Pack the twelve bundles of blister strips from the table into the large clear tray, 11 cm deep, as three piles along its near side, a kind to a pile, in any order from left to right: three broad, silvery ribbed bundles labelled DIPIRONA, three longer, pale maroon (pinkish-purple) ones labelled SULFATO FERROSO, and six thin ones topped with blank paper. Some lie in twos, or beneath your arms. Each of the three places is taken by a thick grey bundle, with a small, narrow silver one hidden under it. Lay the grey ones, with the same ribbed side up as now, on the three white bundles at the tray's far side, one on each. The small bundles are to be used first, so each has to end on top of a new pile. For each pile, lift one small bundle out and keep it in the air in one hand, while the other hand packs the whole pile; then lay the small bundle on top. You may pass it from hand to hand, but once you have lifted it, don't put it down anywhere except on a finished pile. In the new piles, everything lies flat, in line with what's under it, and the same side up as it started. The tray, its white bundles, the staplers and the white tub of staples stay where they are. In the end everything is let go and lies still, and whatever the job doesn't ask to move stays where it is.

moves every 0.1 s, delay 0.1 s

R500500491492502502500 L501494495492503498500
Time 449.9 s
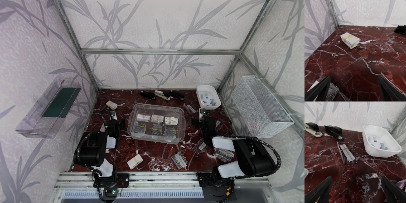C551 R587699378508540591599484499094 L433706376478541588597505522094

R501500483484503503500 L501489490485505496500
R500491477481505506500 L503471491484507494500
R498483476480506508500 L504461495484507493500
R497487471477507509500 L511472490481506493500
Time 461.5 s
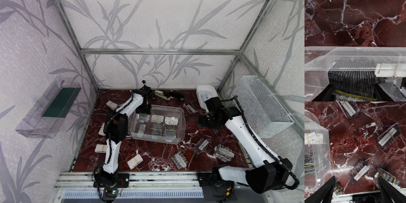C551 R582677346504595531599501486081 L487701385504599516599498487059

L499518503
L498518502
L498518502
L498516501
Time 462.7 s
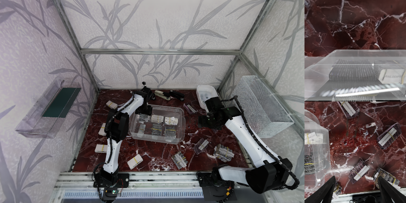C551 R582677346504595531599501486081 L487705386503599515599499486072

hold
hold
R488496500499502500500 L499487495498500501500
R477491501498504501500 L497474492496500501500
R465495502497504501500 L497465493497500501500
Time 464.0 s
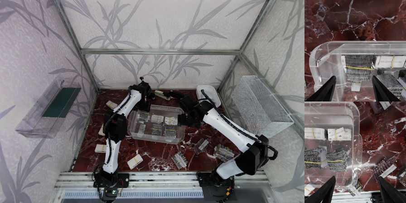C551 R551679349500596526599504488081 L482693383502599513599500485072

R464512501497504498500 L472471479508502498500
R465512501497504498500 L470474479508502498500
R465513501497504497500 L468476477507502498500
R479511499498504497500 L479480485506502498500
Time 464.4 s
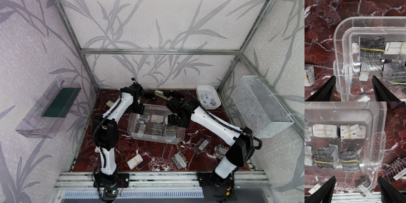C551 R537682350498597524599505488081 L472687375502599515599500485072

R480512499498504496500 L479482484506502498507
R478512499498504496500 L477484482506503499507
R469514501498503497500 L469485474506503499500
R479513498497503496500 L477483482506502499500
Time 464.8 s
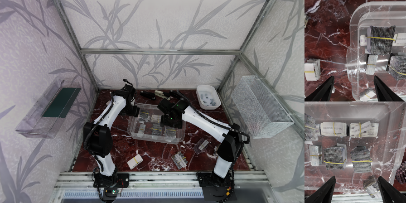C551 R526684350498597523599505487081 L463685369503598517599499485079

R481514498497503496500 L478482483507503499500
R477513499497503497500 L478485481507503499500
R468515501498502497500 L471489473506503499500
R478515498497501496500 L478488480506502499500
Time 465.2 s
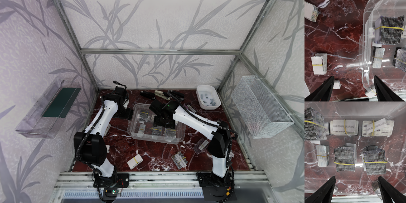C551 R516687351497597522599506487081 L454682362504598521599499485079

R488519496497501495500 L479486482507503499500
R498520496497502495500 L480488482506504499500
R498520498498502496500 L477491478505503499500
R497520499498502496500 L479489481505503499500
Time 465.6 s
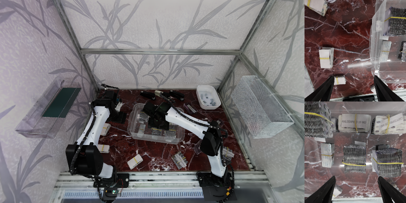C551 R510691351498598521599504488081 L445680356504597524599499485079

R498517499498501497500 L485490483505503500500
R500513499499501497500 L489493485504502499500
R501509499 L492495486503501499500
R502508499499501497500 L493495488
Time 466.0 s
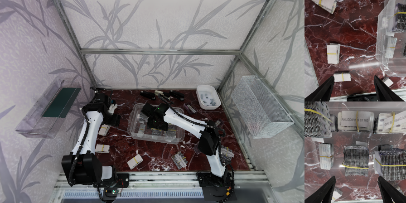C551 R508694351499598521599504488081 L438678352504596528599500485079

R503508498499501497500 L495495490
R503508498499501497500 L496495490502501500500
R504508498499501497500 L496495490
R504507499499501497500 L496495490502500499500
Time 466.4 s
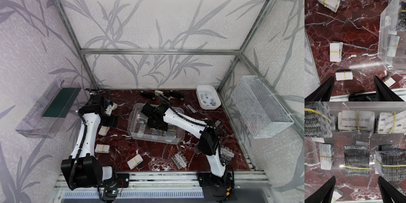C551 R508694351499598520599504487081 L435677350504596529599500486079

R504505499 L497496491
R504503499 L500496492
R504502499 L502497494
R504501499 L503496495
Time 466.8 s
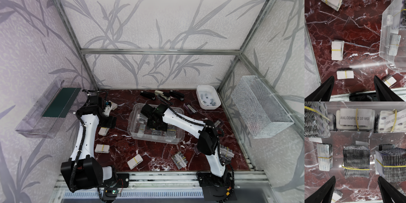C551 R508695351500598520599502487081 L434677349504596529599500487079

R503500499 L503496495
L503496495
L503496495
L502497496
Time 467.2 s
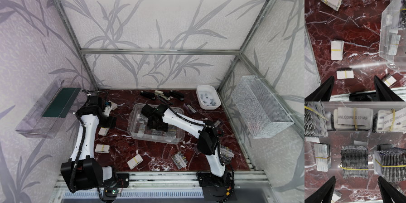C551 R509696351502598520599501486081 L434677348504595530599500486079

L502499498
L501500499
hold
hold
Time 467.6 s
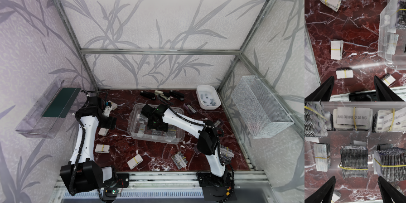C551 R509696350502598519599501486081 L434676347505595531599500486079

hold
R496508503501497501506
R493515505501495502506
R491521507501494502500
R491516507501495503500
R492515505501496502500
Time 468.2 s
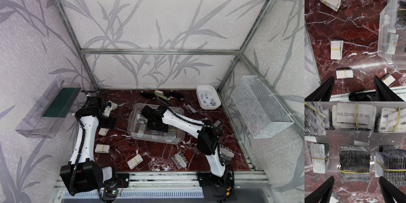C551 R509699351502598520599501489086 L434676347505595531599499486079

R495514503
R497515501
R498515502499499501500
R498513502
